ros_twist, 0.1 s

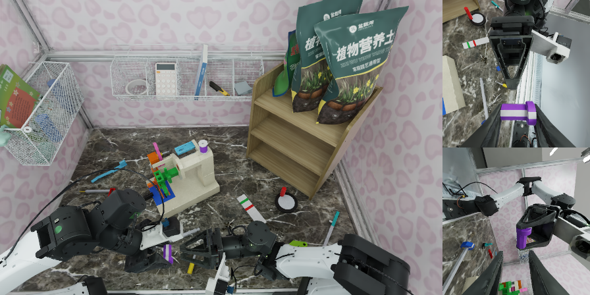R 84 39 224, -14 99 10, 17 -7 98, 40. L 74 82 243, -3 -61 -79, -98 -14 14, 43. Camera -122 -55 879, 64 0 -77, -1 -100 -1

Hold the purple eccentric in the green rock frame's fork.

right_twist: {linear: {x: -0.009, y: 0.052, z: 0.008}, angular: {x: 0.01, y: 0.03, z: 0.05}}
right_gripper: {position: 0.040}
left_twist: {linear: {x: 0.000, y: 0.000, z: 0.000}, angular: {x: 0.00, y: 0.00, z: 0.00}}
left_gripper: {position: 0.000}
